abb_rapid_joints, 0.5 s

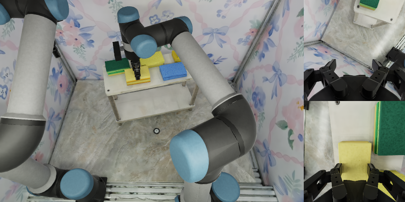R joints -153 -77 69 -81 -91 -77, 458 73 395, 0 -2 -100, 97 23 0, 52. L joints -184 -90 63 -63 -90 54, 462 405 527, 0 0 -100, -85 -52 0, 85. Camera -147 -28 1034, 57 3 -82, 3 -100 -2
T_ROB_R: MoveAbsJ [-153.0,-77.3,68.9,-81.2,-90.7,-76.7], vmax, fine, tool0;
T_ROB_R: g_MoveTo 52.3;
T_ROB_L: MoveAbsJ [-184.2,-89.7,62.5,-62.9,-90.0,54.3], vmax, fine, tool0;
T_ROB_L: g_MoveTo 84.7;

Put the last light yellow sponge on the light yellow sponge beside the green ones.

T_ROB_R: MoveAbsJ [-153.0,-77.3,69.4,-81.6,-90.7,-76.6], vmax, fine, tool0;
T_ROB_R: g_MoveTo 71.7;
T_ROB_L: g_MoveTo 84.6;
